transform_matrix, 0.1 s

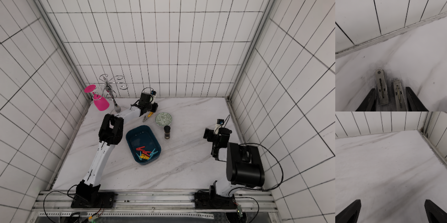R 376 -357 83, 89 -7 -44, -11 -99 -7, 93. L 635 38 37, 72 -32 -62, -41 -91 -1, 40. Camera -145 -74 870, 65 1 -76, 1 -100 -1
right matrix: 0.437 -0.107 0.893 0.376 -0.106 -0.992 -0.067 -0.357 0.893 -0.065 -0.445 0.083; gripper: 0.093
left matrix: 0.561 -0.408 0.720 0.635 -0.258 -0.913 -0.316 0.038 0.786 -0.009 -0.618 0.037; gripper: 0.040

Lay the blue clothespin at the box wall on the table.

right matrix: 0.437 -0.107 0.893 0.376 -0.106 -0.992 -0.067 -0.357 0.893 -0.065 -0.444 0.083
left matrix: 0.530 -0.377 0.760 0.646 -0.218 -0.926 -0.307 0.043 0.819 -0.003 -0.573 0.048
